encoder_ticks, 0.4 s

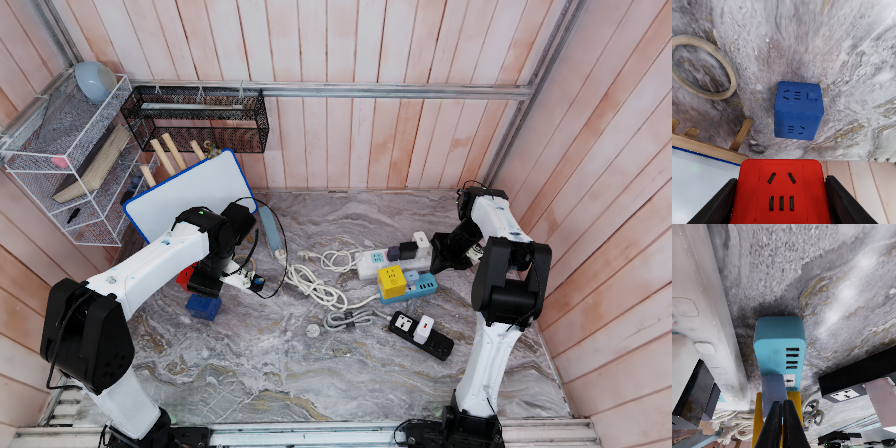R joints -10 122 101 -77 -17 67, 375 -323 90, -9 32 -94, -98 -22 2, 0. L joints -24 100 83 -73 -23 76, 315 234 146, 15 36 -92, -98 20 -8, 60. Camera -115 -43 872, 64 -2 -77, -2 -100 1
1934,3431,3195,1167,1849,2807,0,1772,3185,2991,1216,1790,2916,60

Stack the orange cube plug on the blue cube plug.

1937,3426,3192,1160,1843,2798,0,1784,3195,2955,1224,1769,2937,40
